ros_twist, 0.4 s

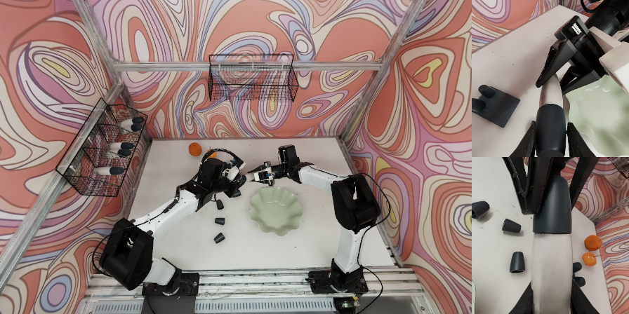R 383 -6 145, 6 92 -38, 80 19 58, 33. L 339 49 186, 52 -64 -56, -75 -65 5, 32. Camera -119 65 896, 63 0 -78, -1 -100 -1

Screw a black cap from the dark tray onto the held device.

right_twist: {linear: {x: 0.003, y: -0.002, z: 0.001}, angular: {x: -0.07, y: 0.06, z: 0.08}}
right_gripper: {position: 0.000}
left_twist: {linear: {x: 0.001, y: 0.004, z: 0.000}, angular: {x: 0.93, y: -1.10, z: -0.90}}
left_gripper: {position: 0.025}
